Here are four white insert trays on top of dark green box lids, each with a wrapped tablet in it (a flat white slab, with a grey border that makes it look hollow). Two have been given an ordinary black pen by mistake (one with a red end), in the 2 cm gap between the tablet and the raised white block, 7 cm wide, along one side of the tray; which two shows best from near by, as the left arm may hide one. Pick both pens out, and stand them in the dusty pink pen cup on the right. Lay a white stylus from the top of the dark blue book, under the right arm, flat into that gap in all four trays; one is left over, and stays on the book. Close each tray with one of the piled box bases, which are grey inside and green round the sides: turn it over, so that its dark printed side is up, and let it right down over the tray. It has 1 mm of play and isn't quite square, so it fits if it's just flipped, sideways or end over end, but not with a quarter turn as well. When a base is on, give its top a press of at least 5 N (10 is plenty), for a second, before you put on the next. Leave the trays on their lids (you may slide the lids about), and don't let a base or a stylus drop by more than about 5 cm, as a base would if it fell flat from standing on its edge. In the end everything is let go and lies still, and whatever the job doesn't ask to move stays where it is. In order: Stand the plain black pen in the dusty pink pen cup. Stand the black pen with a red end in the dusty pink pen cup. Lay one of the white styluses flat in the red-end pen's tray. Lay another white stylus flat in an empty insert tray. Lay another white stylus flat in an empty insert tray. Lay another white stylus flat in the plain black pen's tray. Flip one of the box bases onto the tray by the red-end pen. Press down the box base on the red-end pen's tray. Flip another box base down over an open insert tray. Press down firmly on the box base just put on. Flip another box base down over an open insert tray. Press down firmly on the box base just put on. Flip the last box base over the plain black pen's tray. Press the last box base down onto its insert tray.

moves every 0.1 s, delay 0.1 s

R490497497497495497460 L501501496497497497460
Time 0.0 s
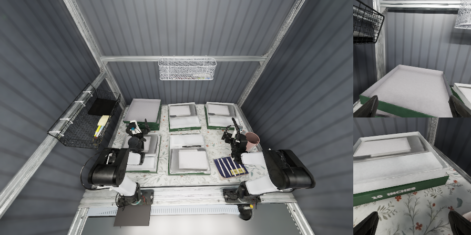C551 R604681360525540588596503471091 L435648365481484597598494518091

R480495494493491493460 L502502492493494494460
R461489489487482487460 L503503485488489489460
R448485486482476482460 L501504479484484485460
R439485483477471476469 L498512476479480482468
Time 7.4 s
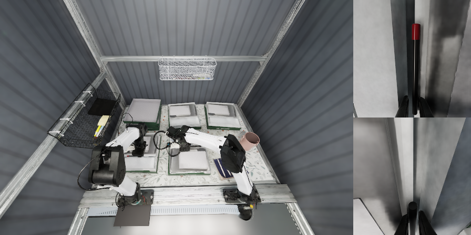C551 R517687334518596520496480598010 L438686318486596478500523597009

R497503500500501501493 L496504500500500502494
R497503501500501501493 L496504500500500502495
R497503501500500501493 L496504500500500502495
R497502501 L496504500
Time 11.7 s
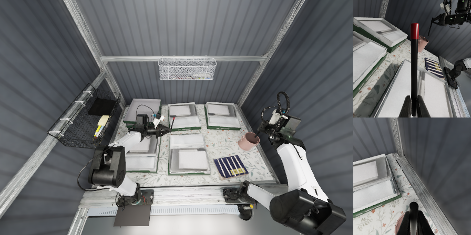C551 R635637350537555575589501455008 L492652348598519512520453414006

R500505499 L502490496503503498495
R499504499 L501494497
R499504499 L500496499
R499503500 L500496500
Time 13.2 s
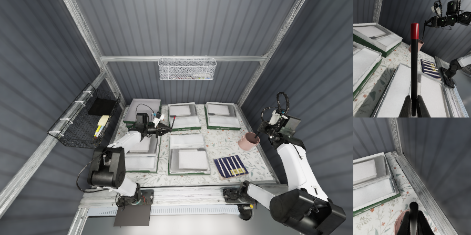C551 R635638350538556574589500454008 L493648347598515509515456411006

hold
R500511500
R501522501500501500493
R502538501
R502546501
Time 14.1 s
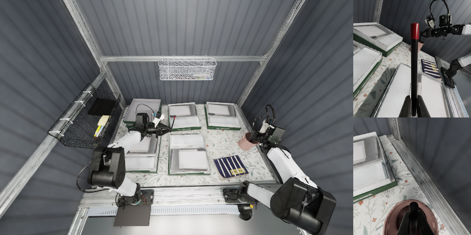C551 R635663348536561570589500454008 L492649347598516509515456412006

R505517508507501496493
R505509507507501496493
R504501506506501497493
R503497504505501497493
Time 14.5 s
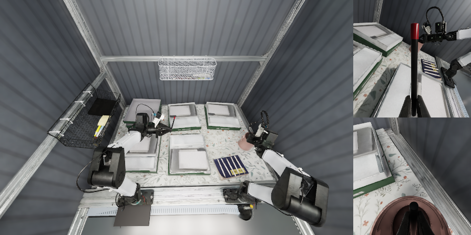C551 R635672349537560572589501454008 L492649347598516509515456412006

R502496502503501498493
hold
hold
hold
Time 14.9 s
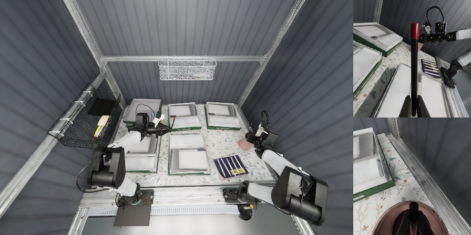C551 R636670350538557573589501454008 L492649347598516509515456412006

hold
hold
hold
hold
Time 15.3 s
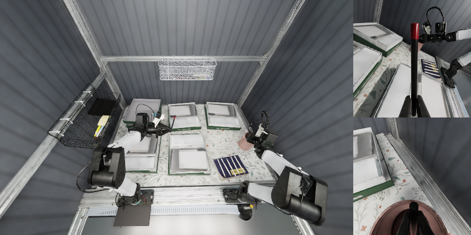C551 R636671350539557573588500453008 L492649347598516509515456412006

R500499500500500500521 L509500500
R500499500500500500521 L517500500
R500488500500500500516 L534500500
R500477500 L546502499
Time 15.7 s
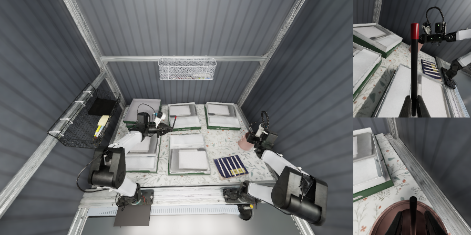C551 R636671349539557573588500453027 L496648347598516508514457411006

R500457501 L552503501
R501439503 L553503505498496499495
R488434502499497502500 L544504508498495499495
R473441498495493505500 L538502510499494499495
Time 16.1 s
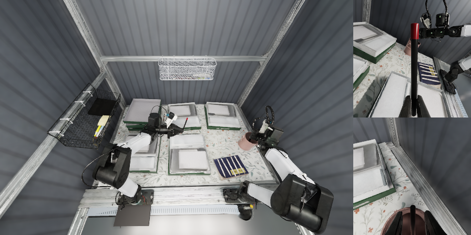C551 R637654351540553575588500453028 L515649344599517504511456411006

R446463495489487509500 L526499511500494499495
R428479494485483513500 L519495512501495499495
R417491492483480515500 L511494511501496499495
R416493490482480515500 L506495509501497499495
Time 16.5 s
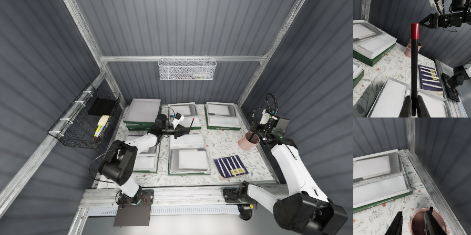C551 R621640353526558577594502467028 L521649345598517507514455412006

R417492490483480515500 L503498507
R417491492483480515500 L503499505
R418494492483481515500 L503499505
R418494492483481515500 L503499504
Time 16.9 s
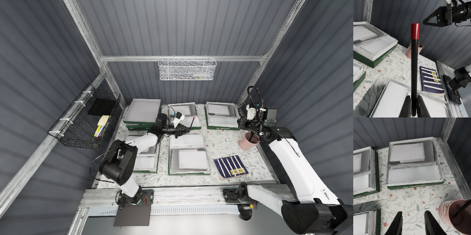C551 R594634353501568573599510489028 L522649346598517508515456412006

R418494491483480515500 L502499503
R418492492483480514500 L502498502
R418492492483480514500 L501498501
R417492491484480514500
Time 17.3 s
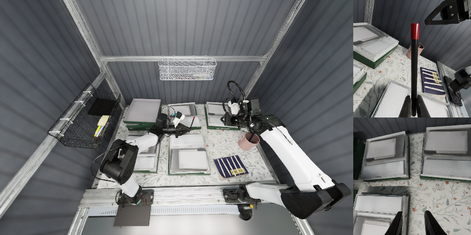C551 R567631354477575561597522510028 L522649347598516509515456412006

R420492490484480514500
R422492490484480513500
R432501494486484511500
R441511497488487509500
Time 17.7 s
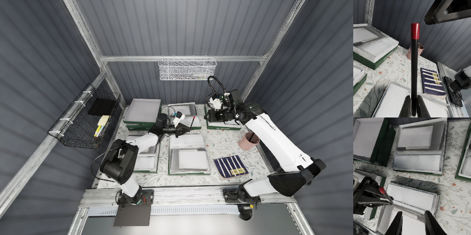C551 R542627354456577546590535527028 L522648347598516509515456412006

R457523499490492506500
R467525504494496504500
R476518507497498504500
R482517506498499503500
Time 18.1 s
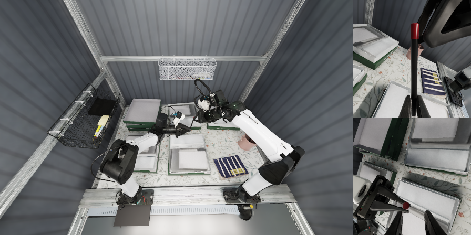C551 R528634355449578536586541531028 L522648347598516509515456412006

R487512504497499502500
R491510501497499501500
R493507498497498501500
R494505497497498501500
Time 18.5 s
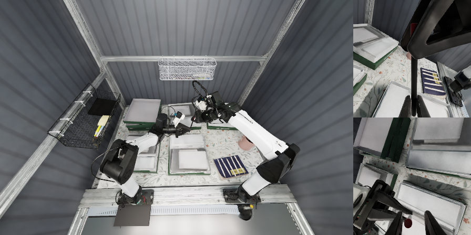C551 R527636357448578536585542531028 L522648347598516509515456412006

R495505497497498501500
R495506496497498500500
R495506496497498500500
R497505497497499500500
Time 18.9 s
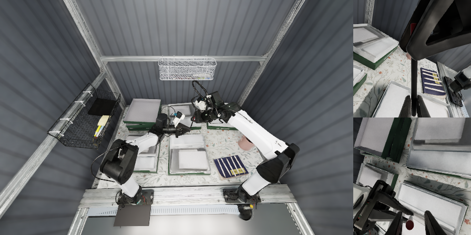C551 R526636357448577536585543531028 L522648347598516509515456412006

R499503498
hold
hold
hold
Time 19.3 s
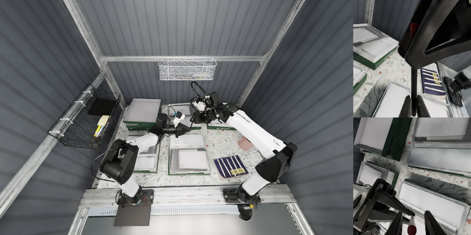C551 R525638356447578534584544531028 L522648347598516509515456412006

hold
hold
R501498501
R500498501
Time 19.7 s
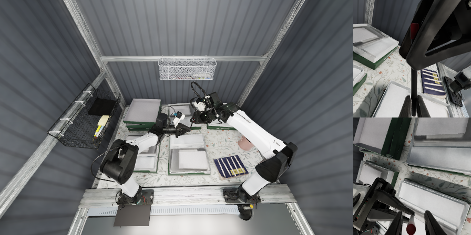C551 R525638356448579533585543531028 L522648347598516509515456412006

R500498501
R500497501
R500498501501500500472
R500498501501500500472
R500498501501500500490
R501499502501501500495
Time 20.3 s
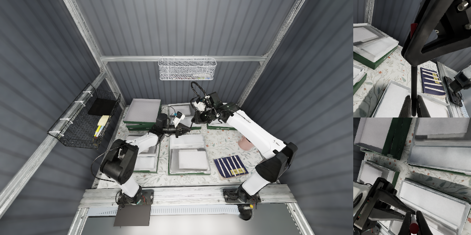C551 R525638355447578533584544531006 L522649347598516509515456412006

R501499502501501500495
R501499502501501500495
R501499502
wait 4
L500500500500500500523
L500500500500500500523
L500500500500500500517
hold
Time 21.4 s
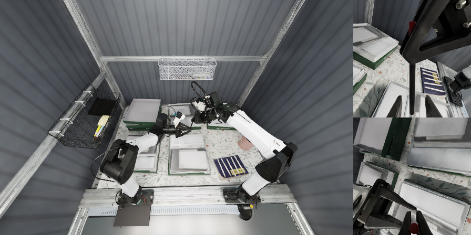C551 R525637356448578534585544530006 L522649347598516509515456412027

hold
R500500498
R500500498 L488498499
R500500498 L476497498
R506492494 L461494491495495500500
R511484490 L449491485490488500500
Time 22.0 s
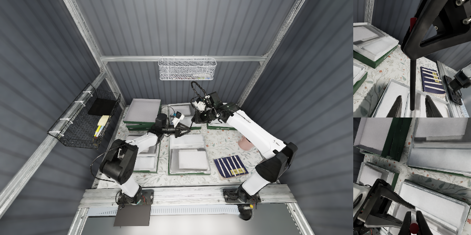C551 R525637356448578534585544530006 L518650348598517510517454413027

R522482488500501499495 L459487476483478499500
R532479488501503498495 L473487472476470499500
R547482489502507496495 L482494475469463499500
R555489490502510494495 L484499479464458500500
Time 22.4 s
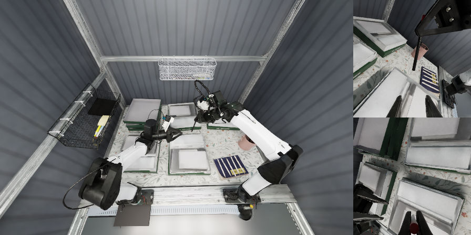C551 R531634355449579535586543528006 L508646339594520526533443424027

R569500490500514490495 L481505485463455500500
R578507490499517487495 L477511487462453501500
R584509491499518486495 L475517491464457502500
R586509490499519485495 L473520494467460503500
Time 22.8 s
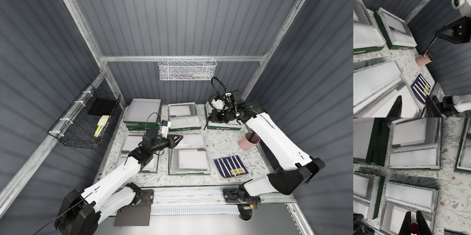C551 R552631354461580545592537514006 L507642329582530549552425458027

R586509489499518485495 L475517499475467503500
R585511489499518485495 L478507502483473501500
R583516489499517485495 L483500503491481500500
R582519489499517485495 L487495505496487499500
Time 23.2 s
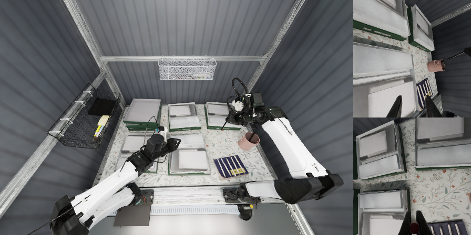C551 R580633353483583552596525492006 L503648326566547559562422493027

R581520491499517486495 L491492505499491498500
R581518494500517486495 L494489504500494498500
R576515495501515486495 L495488503501495498500
R572514496502514486495 L496488503502496498500
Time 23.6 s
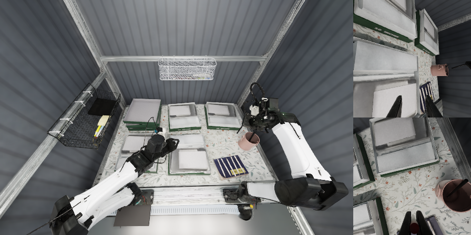C551 R610640351507585552594512467006 L501649327561550561563423500027

R560511497502511488495 L497489502502497498500
R552509498502510489495 L498494501
R537506500501506491495 L500497501
R527507501500504493495
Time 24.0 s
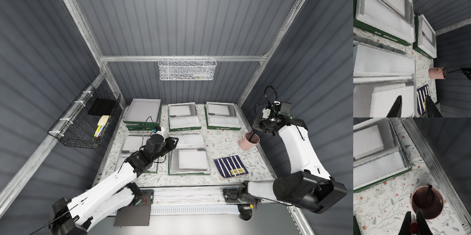C551 R627643350522583552589504455006 L500647328560548564562421501027

R515507501499502496495
R509509500498501498495
R505509499
R504509499
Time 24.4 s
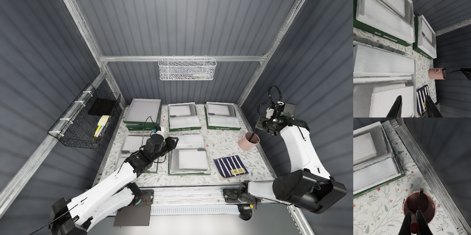C551 R630642350525581553589502454006 L500646328560548564562421501027

R503510499
R503510499
R502508498
R502505498
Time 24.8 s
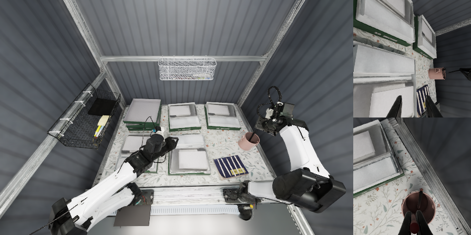C551 R631644350525582552589502454006 L500646328560548564562421501027

hold
hold
hold
hold
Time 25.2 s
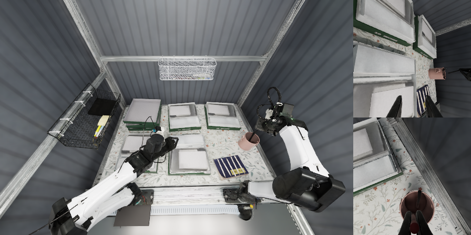C551 R631644350526582551589501454006 L500647328560548564562421501027

hold
R501510501
R503521501
R504536501
R504541503
R503544506503500499495
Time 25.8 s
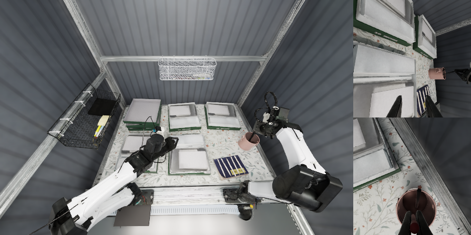C551 R632654349525584548588500453006 L500647328560548564562421501027

R503544509505500498495
R503539510506500498495
R504533511506500498495
R504520512506500498495
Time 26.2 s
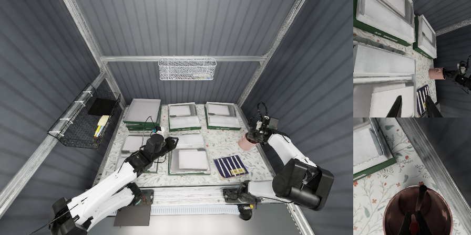C551 R631672347525585546588500453006 L500647328560548564562421501027

R504512512506500498495
R503503510505500498495
R502499508504500498495
R501497506
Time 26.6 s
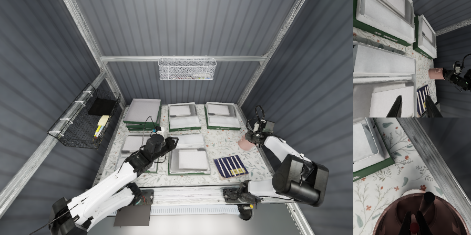C551 R632677349526583549588500453006 L500647328560548564562421501027

R500498504
R500500502
hold
hold
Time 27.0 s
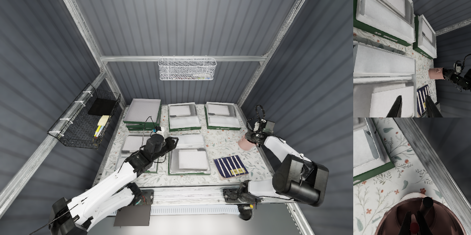C551 R633676350527582551588500453006 L500647328560548564562422501027

hold
R499501500500500501519
R499500500500500501519
R499500500500500501515
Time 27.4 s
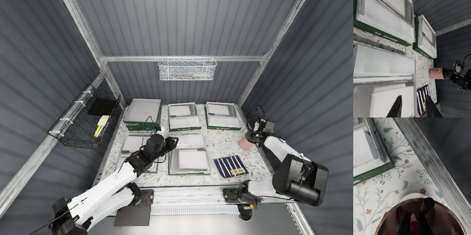C551 R633676350527582551588500453016 L500647328560548564562422501027

hold
hold
hold
R499488500
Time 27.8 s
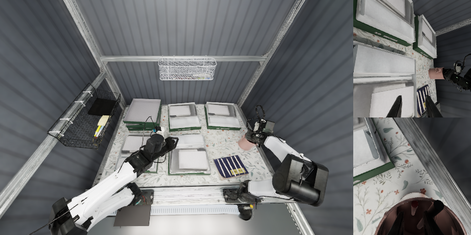C551 R633676350527582551588500453023 L500647328560548564562422501027

R499476500
R499453500
R500433502
R484432489497495500500
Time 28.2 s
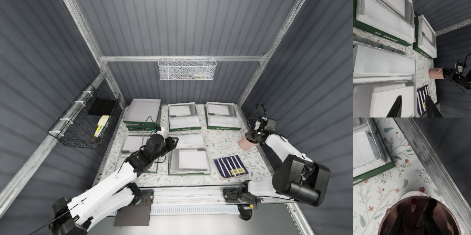C551 R633668351527583550588500453023 L500647328560548564562422501027

R467443475492491501500
R444473456483486504500
R430496446477482505500
R426510439473480505500
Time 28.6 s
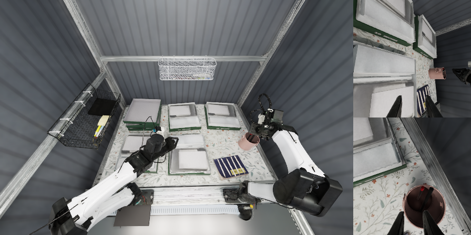C551 R623655347521585548592499462023 L500647328560548564562422501027

R427515437473480504500
R431522436473482504500
R434528435473483503500
R439532437474485503500
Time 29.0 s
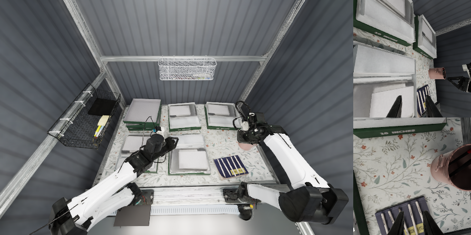C551 R598659332506595530599497488023 L500647328560548564562422501027

R442533440476486502500
R450535447479489502500
R456538454481491502500
R473543468487496502500
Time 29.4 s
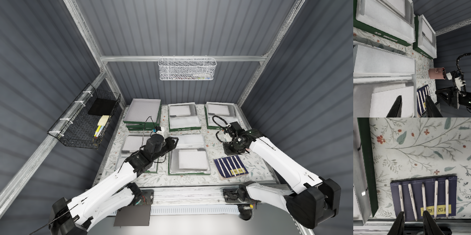C551 R576673314501600505599499511023 L500647328560548564562422501027

R485545481492500501500
R493534493497502502500
R495524501
R496511504
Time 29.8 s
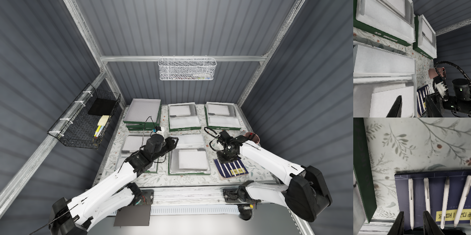C551 R573685308501600497599499512023 L500647328560548564562422501027

R498505501
R499501498
R500500496
R501500494
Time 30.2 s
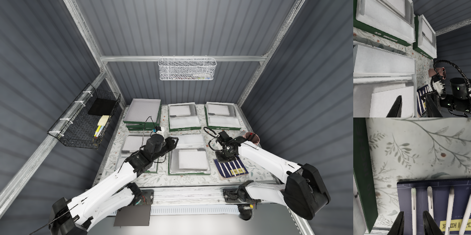C551 R572687310500600500599500512023 L500647328560548564562422501027

R502500493
R502500494
R502500494
R502499496
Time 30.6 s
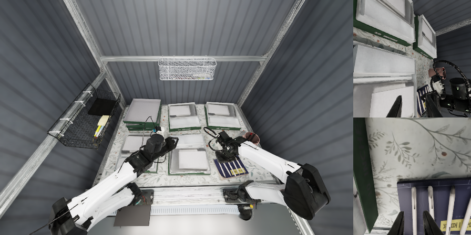C551 R572687310499600499599501512023 L500647328560548564562422501027

R501499497
R501499498
hold
hold
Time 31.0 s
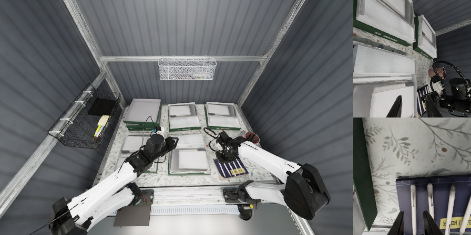C551 R573687309500600498599500511023 L500647328560548564562422501027

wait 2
R500507501501499500500
R500514500501498500500
R499518501
R498518504502497501500
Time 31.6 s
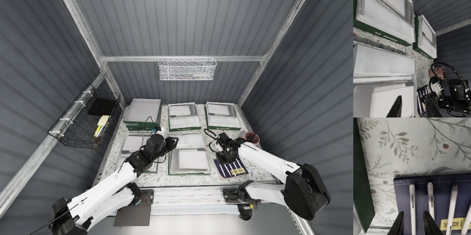C551 R573689307500600497599500511023 L500647328560548564562422501027

R497515507502497501500
R497514507502497501500
R497511507
R497510506
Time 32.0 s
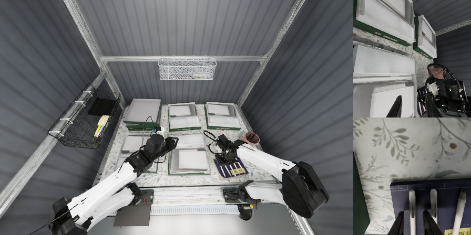C551 R573693307500600498599500512023 L500647328560548564562422501027

R498508505
R498506504
R499504504
R498504503
